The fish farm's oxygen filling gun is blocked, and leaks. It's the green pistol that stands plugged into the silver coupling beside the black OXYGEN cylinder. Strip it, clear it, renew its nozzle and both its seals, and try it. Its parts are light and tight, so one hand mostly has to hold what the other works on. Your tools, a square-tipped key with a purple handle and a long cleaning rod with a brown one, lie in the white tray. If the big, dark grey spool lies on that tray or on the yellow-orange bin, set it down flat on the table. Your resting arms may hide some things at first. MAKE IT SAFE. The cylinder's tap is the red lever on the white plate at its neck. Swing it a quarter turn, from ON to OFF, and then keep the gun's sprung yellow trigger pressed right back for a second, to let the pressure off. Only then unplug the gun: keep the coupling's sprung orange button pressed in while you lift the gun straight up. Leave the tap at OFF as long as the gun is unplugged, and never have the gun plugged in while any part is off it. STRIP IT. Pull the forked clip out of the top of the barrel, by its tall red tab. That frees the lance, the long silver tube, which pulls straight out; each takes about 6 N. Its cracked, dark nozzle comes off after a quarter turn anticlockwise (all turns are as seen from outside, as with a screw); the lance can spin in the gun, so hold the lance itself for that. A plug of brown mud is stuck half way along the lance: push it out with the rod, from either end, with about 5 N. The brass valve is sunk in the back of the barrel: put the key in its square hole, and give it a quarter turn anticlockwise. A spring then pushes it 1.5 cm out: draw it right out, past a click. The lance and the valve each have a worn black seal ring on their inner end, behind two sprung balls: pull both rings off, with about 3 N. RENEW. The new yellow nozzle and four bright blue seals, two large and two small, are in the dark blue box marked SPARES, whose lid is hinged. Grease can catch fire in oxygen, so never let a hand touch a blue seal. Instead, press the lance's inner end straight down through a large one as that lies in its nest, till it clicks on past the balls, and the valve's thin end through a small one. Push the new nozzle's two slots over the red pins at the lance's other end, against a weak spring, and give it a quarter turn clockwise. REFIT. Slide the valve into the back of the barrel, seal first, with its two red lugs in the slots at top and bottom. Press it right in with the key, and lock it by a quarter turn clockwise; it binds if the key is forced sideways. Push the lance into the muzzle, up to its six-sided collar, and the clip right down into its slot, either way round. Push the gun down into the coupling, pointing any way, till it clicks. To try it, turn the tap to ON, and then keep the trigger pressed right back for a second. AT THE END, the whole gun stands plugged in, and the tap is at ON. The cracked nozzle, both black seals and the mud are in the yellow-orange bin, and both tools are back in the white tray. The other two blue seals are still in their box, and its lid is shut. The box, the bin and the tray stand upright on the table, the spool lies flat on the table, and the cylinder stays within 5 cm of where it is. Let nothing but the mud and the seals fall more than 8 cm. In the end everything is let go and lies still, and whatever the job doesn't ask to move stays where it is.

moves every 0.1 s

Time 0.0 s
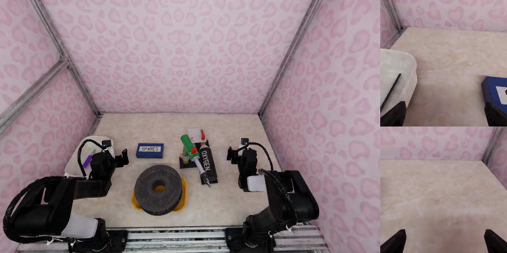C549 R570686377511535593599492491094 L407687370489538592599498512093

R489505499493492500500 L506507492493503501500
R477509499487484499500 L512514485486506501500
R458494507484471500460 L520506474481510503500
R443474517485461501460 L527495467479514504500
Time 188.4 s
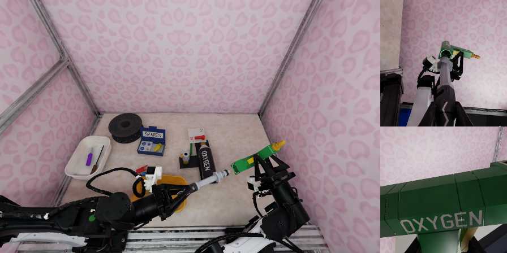C549 R558611322461469587413480454045 L502623296590505543501400508022

R498499499
R498498499
R498499499
R498499499
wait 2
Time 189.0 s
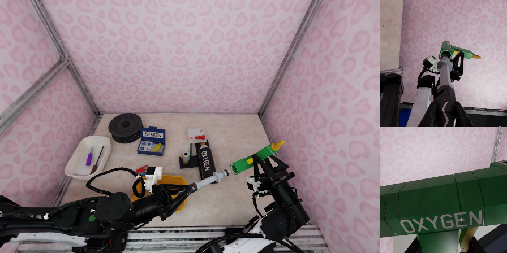C549 R557611321461469587413481454045 L502623296590505543501400508022

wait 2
R514503506499500512490 L495502498
R528507513498501524490 L489504497500499502490
R547528526491501547490 L491501496500500501490
R565548537484502566490 L496496497500500499490
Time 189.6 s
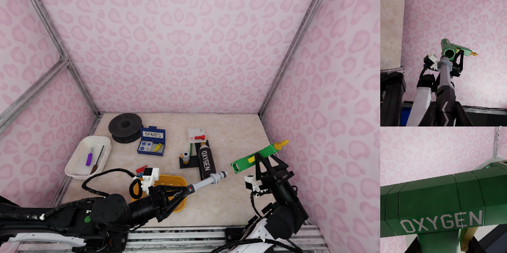C549 R560614324463465586422462450045 L500623295590505542502400508022

R571567545474507573490 L500497499
R569577546466511572490
R554579539462513561490
R541581532458514551490
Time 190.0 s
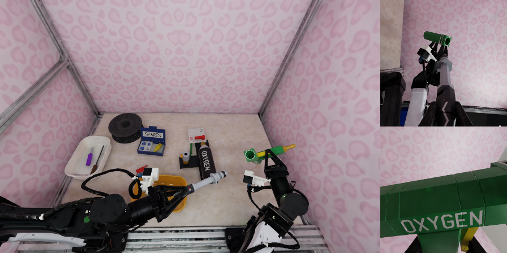C549 R577634337488480597466409477045 L499623295590505543502400508022

R529576526455513541490
R520568522453511533490
R513562519452510525490
R508559516452508519490 L501498500
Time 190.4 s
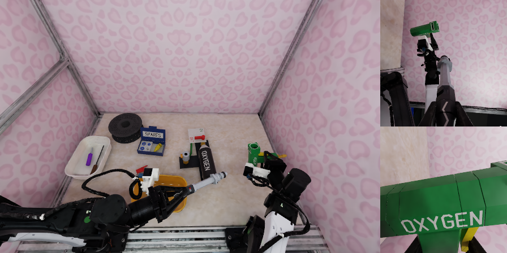C549 R583656345499530595501405530045 L500623295590505543502400508022

R502555514453505513490 L500498500
R501550513454503509490 L500497500
R497548513454501504490 L500497500
R495546513454499502490 L500497500
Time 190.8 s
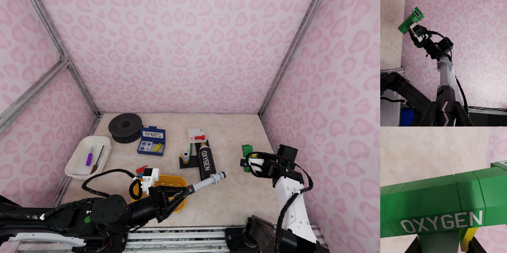C549 R583675351497577564509437577045 L500624295590506543502400508022

R490546512454496498490 L500497500
R489546511454495496490 L500497500
R485546514456493494490 L500497500
R483547515458492493490 L500497500
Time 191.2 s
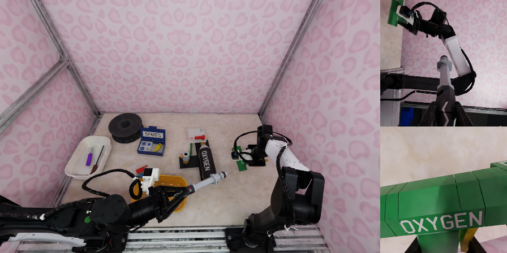C549 R580690359501598520496480598045 L500623295590505543502400508022

R483543518471494495490 L500498500
R485540519483496497490
R489534506491500502490
R491531498495502505490
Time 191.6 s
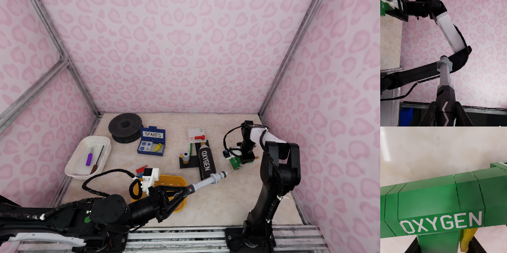C549 R576702367507600503489498599045 L500623295590505543501400508022

R492522493496503506490
R492516489496502506490
R492513486495502506490
R492512484494502506490
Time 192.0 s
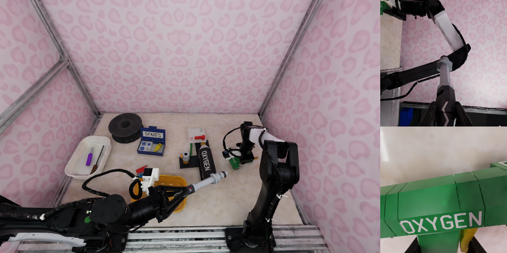C549 R576704368508600504489497599045 L500623295590505543501400508022

R492511485494502506514
R492511486494502506509
R492511486494502506508
R492511486494502506500
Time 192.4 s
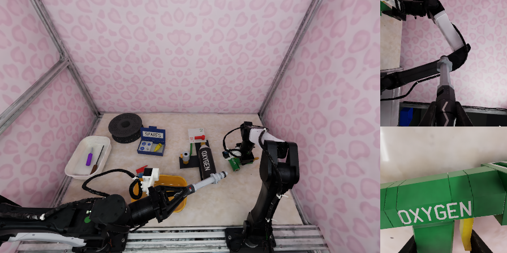C549 R576704368507600504489497599054 L500623295590505543501400508022

R492511486494502506500
R493509488495502505500
R494506491496501504532
R496502494498501503532
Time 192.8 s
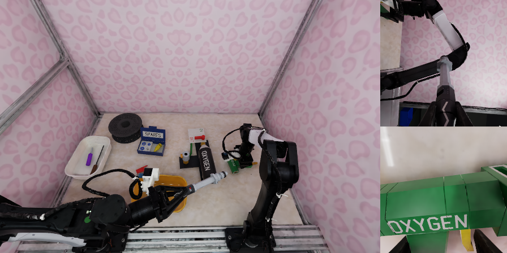C549 R574706365503600500490500600077 L500623295590505543501400508022

R498502495498500501517
R500501498
hold
R502500502
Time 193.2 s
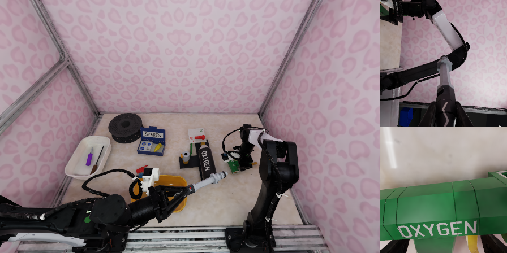C549 R574707364502600498490502599085 L500623295590505543501400508022

R502500502
R502499502
R501499502
R501499502
R501499502
R502499502
R502499502
R501499502
R501499502
R501499502
R501499502
R500499502
R500499502
R499489498499502501500 L505512497498508509490
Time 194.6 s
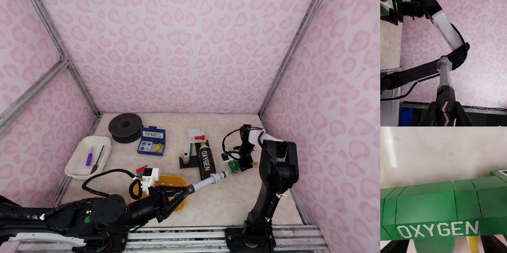C549 R574707364503600498490502599085 L500623294591505542502400508022

R497479494498503502500 L510525494496516518490
R493464500505508505500 L507531503488522528490
R489453506513513507500 L501537509480526535490
R477442505525522515500 L485528513468526533490
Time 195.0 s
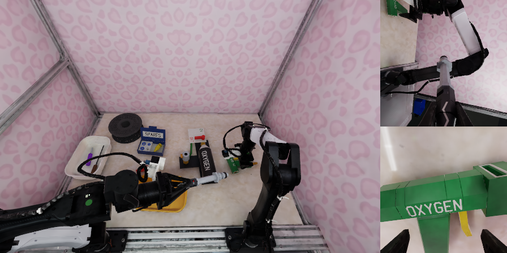C549 R573699365500600504497496600085 L502625303591527531522404517022

R468436502535529523500 L472522507458526529490
R458438488536532532500 L458506498449524518490
R454439484536531539500 L451491491442522509490
R452439483534527546500 L447471490441517497490
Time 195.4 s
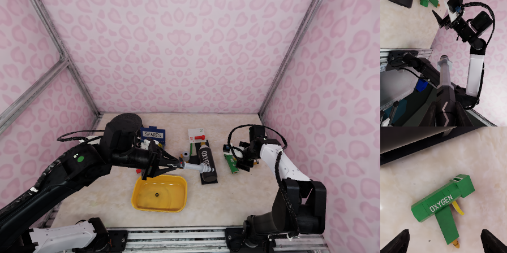C549 R563682357482591538531469590085 L489619316589545507536421550022

R451436482533523550500 L448454492441512488490
R450432481530516554460 L458457493454507485490
R448429479528509557460 L468464493465504486490
R448425476525500558477 L483483489477504491490
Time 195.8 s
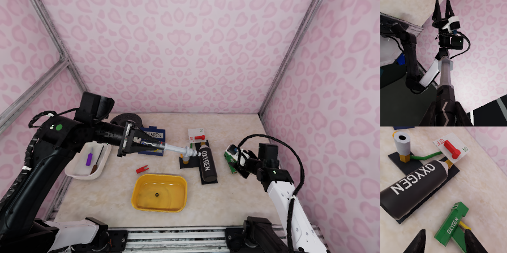C549 R550666347456561566563469571046 L476604323594533497524437574022

R448423471523493558500 L493495490486504495490
R450419466520484556500 L498503490489504498490
R451418461519478554500 L499504492490503499490
R454421459515473548500 L499505492490503499490
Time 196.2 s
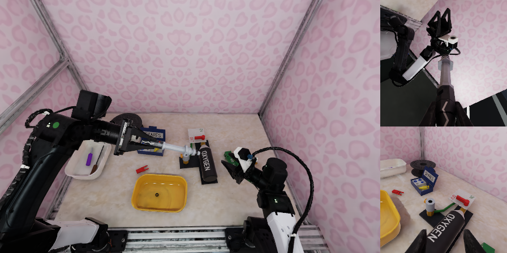C549 R538647338430517569569493572044 L475603322595531495523438575022

R457428456511470543500 L499504492491503499490
R460430454509467536500 L499504492491503499490
R464432452509466532500 L499504492491503499490
R465435451506464526500 L499505493491503499490
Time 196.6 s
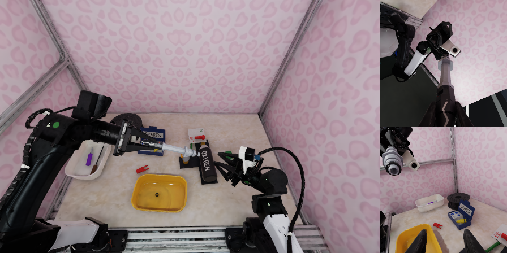C549 R525631328412486545543514589044 L475603321595530493524440576022

R466441451503462523500 L499504495493502500490
R469449456502465516500 L499504497495501500490
R474452461504469511500 L499503498
R486461472507482507500
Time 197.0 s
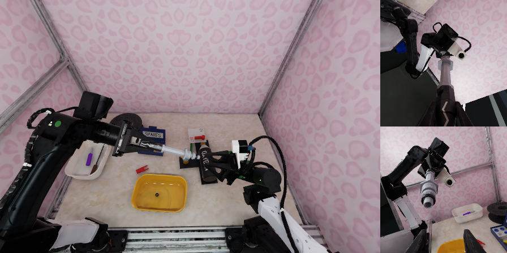C549 R514621320404475515508527596044 L475603320595529491525444579022

R495473481508492505500
R501485488506497503500
R502487489507498503500
R501488489507499503500
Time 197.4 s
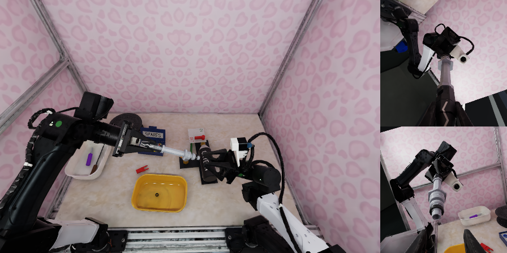C549 R513619319404473511504527596044 L475604320595529490525445580022

R501488489507499503500
R502489490507499502500
R502490491506499502500
R502490492506499502500
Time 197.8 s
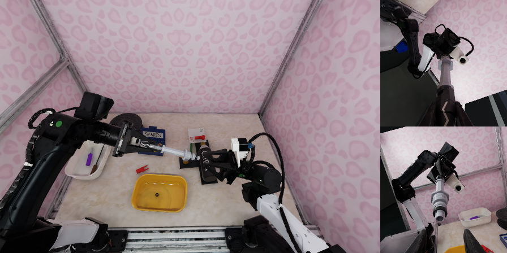C549 R513618318404472510503525597044 L475604320595529490525445580022

R501492493504500502500
R501494495503500501500
R500497497
hold
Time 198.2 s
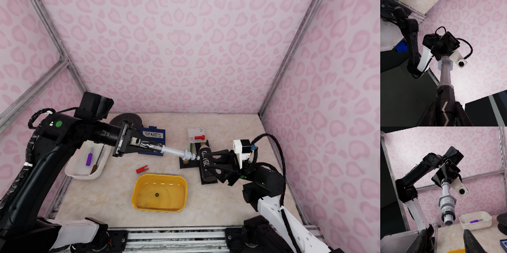C549 R514616316405470509502521598044 L475604320595529490525445580022

R499501502
R499502503
R500501503
R500501502
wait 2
R500501502
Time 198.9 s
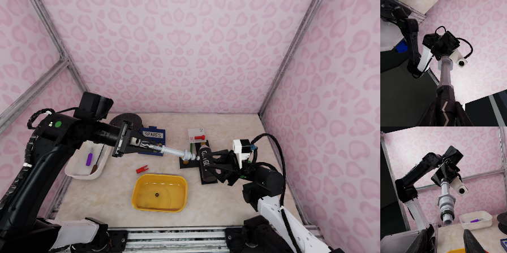C549 R514616316405471509502521598044 L475604320595529490525445579022

hold
hold
hold
R493498506500502502500
R485496512501503503500
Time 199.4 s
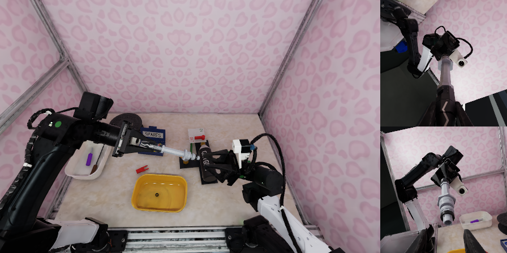C549 R512616316405470508502521598044 L475604320595529490525444579022

R482495511501502502500
R485498512
R488499508499503501500
R489498504
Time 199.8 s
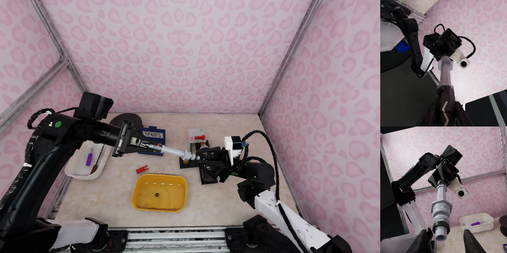C549 R507615319405470508502522598044 L475604320595529490525444579022

R493496500501500501500
R497496499502499501500
R499498500
R500498498
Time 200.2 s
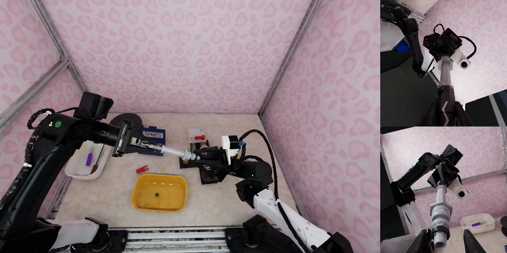C549 R505615319405470508501523597044 L475604320595529490525444579022

R501496497
R501496496
R501496496503499501460
R501496496503499501460
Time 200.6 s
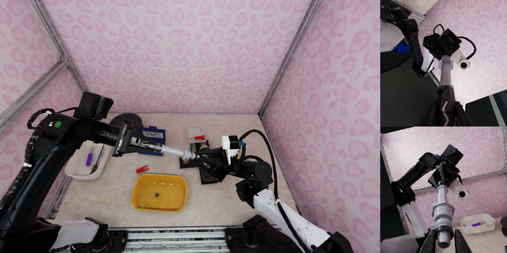C549 R505615319405470508501522598021 L475604320595529491525444579022

R501496497502500501478
R501497498501500501481
R501498499501500500481
R501498499501500500481
R500498499
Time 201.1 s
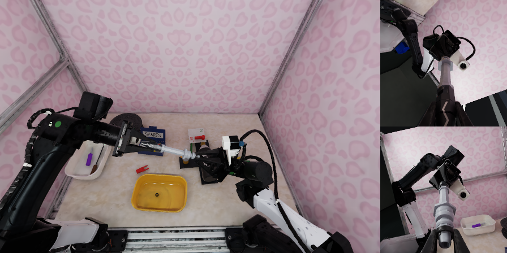C549 R505615318405469507501521598020 L475604320595529491524444579022

hold
hold
hold
hold
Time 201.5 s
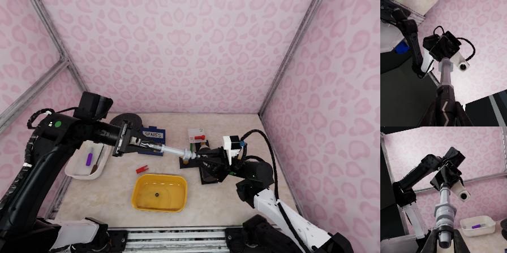C549 R506614318405469507501520598020 L475604320595529491524444579022

hold
hold
hold
R501501498500499500490
R503500496
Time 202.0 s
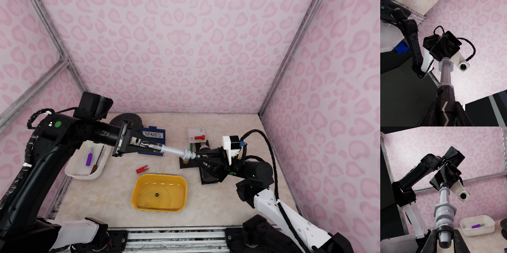C549 R506614318405469507501520598020 L475604320595529491524444579022

R505502495501498500490 L500499500
R508503493501497500490 L499498500
R512506494
R516509495 L500499501
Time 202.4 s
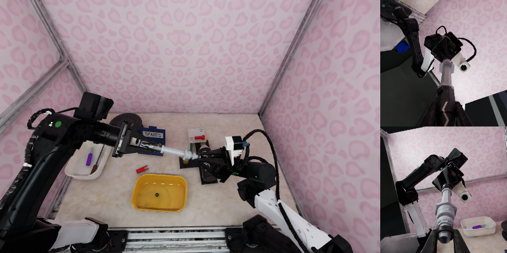C549 R508613317405469505499518598020 L475604320595529490525445580022

R514515505498501500490 L500499501
R511517515496505500490 L501499501
R492530531494507495490
R475545544491509491490
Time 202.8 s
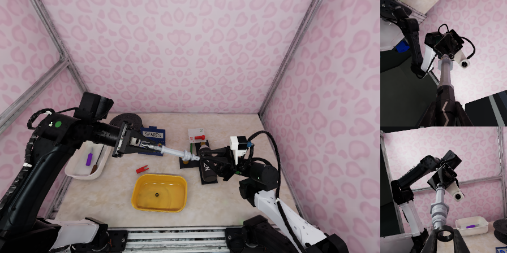C549 R510616321405469510504517598020 L475604320595529491525445580022

R458562549490510485490
R448570547491510480490 L502499501
R448574535495509476490 L502499500
R452573525501507474490
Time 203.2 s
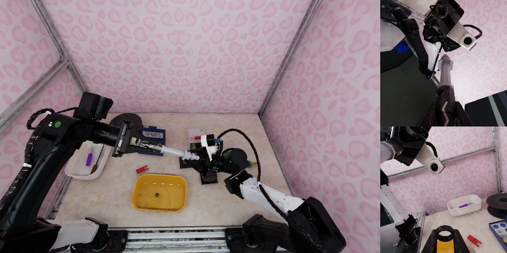C549 R493637332402490515512526596020 L475604320595529491524445580022

R456579514504504472490
R459585506505501470490
R464588495507498468490
R469586488509495467490
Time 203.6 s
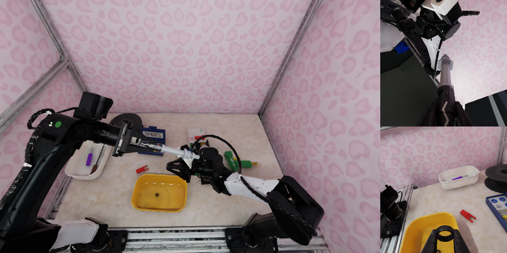C549 R478661332403519513517518597020 L475604320595529491524444579022

R475585480511491467490
R481585475512488467490
R487579471511486469490
R492572470510485472490
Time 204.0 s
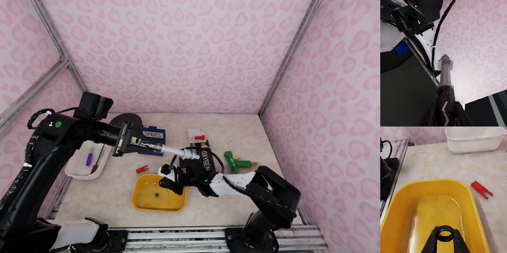C549 R471685323413549505508504600020 L475604320595529491524444579022

R496548477506488482490
R498530484503491490490
R500513493501496497490
R498505496
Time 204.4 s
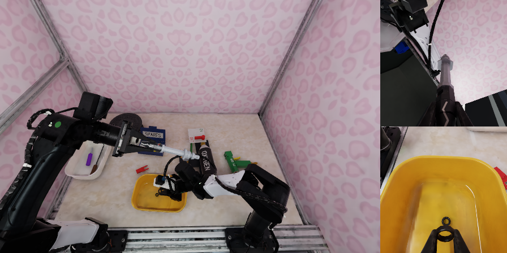C549 R470694319419558501500499600020 L475604320595529491524444579022

R498503497499498501520
R498503496499498501520
R498503496498498501517
R498503496
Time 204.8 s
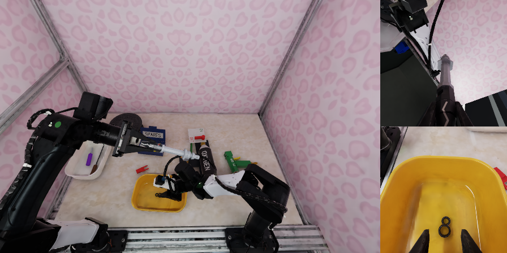C549 R470694319419558501500499600038 L475604320595529491524444579022

R498503496
R498503496
R498501497
R498499497
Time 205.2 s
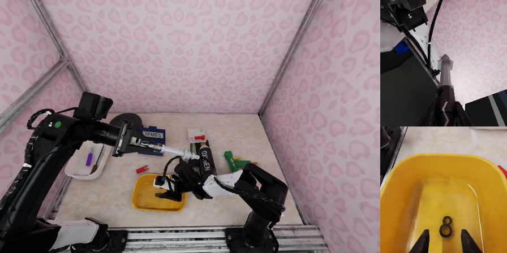C549 R470695319419558499499500600038 L475604320595529491524444579022

R499498498
hold
hold
hold
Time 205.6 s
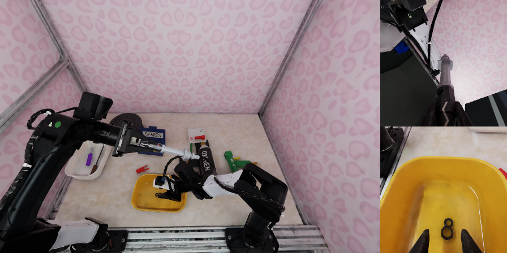C549 R469694318418557498498500600038 L475604320595529491524444579022

hold
R505489502504501497500 L500506507508499507490
R509478505508501494500 L499511514517497514490
R511458514525501497500 L497507527534496524490
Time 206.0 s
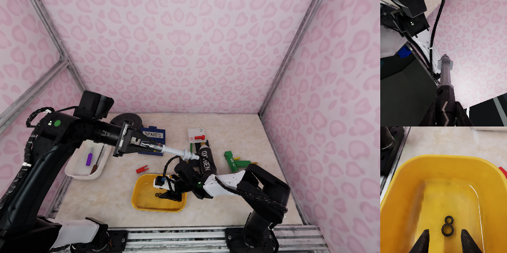C549 R470692319419559500498497600038 L475604321593535494528439574022

R510440523542500502500 L494503538548495530490
R513424529557499505500 L489493545559494533490
R516415532565500506500 L483487548565494534490
R519410531569501506500 L476480549567492534490
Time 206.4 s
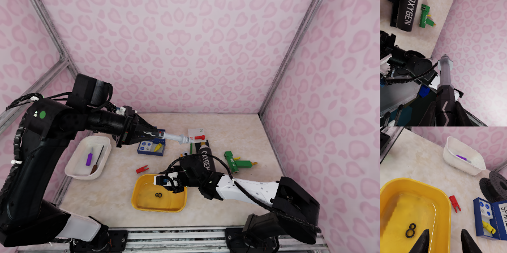C549 R472666326413543524497447585038 L474599330581554521546418534022

R520406528571501507500 L471475550569491533490
R521408523572499508500 L465472547569489532490
R521408519573498508500 L460463543572488531490
R521421519565500507500 L455462531574488529490
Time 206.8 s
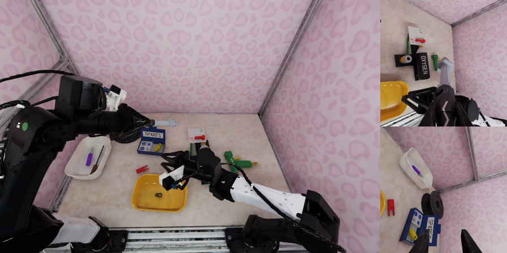C549 R476639332408511539503405533038 L466598338563554556570429490022

R519432516556501506500 L453461523574487528490
R514456512537502503500 L457471514570485526490
R510472509521503502500 L462476509566483523490
R506484505510503502500 L473491502558481519490
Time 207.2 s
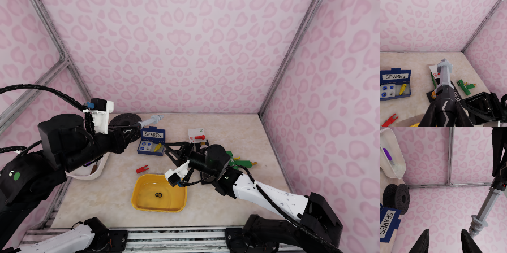C549 R479629336408496540505400500038 L456604336549531581586466461022

R505488504504503502500 L478501496551479514490
R505489504503503502500 L494515488541482508490
R505489504502503502500 L503523483534483504490
R505489504502503502500 L512525484523490502490
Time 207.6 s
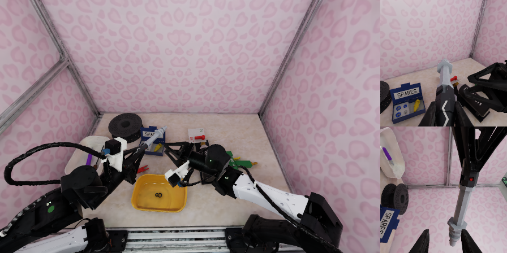C549 R479629336408495539504400499038 L462623327549510587587497451022

R504489504502503502500 L515524488514494502490
R505489504502503502500 L501500499509492497490
R504490503502503502500 L493484505507491494490
R504492503502503502500 L490478508506491493490
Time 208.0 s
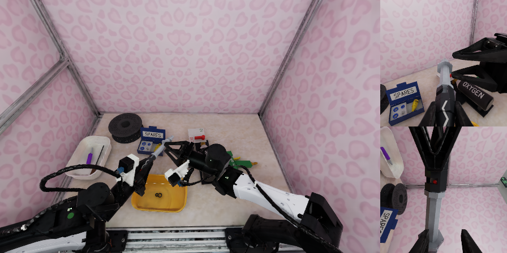C549 R479628336408495539505400498038 L466630324549507587587505451022

R504494502501502502500 L491481507505492494490
R503495502 L492484506504493495490
R502496502 L492486506503493496490
R501497501 L494489505502494497490
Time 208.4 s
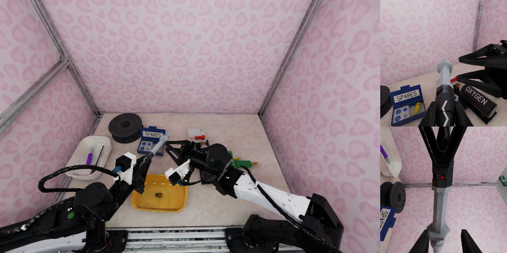C549 R480627337409494541506400497038 L465628325545503589589503455022

R500498500 L496492503502496498490
L498493502
L499494500
L500496499
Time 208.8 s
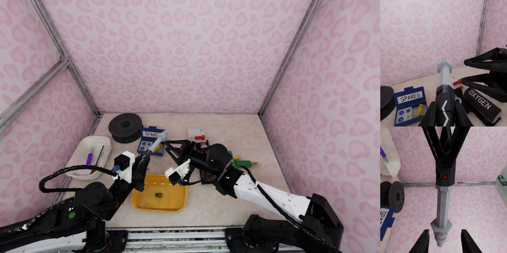C549 R480627337409493541506400497038 L464627326542501591590503458022

L501498499
L501498499
L500498500
L500498500
hold
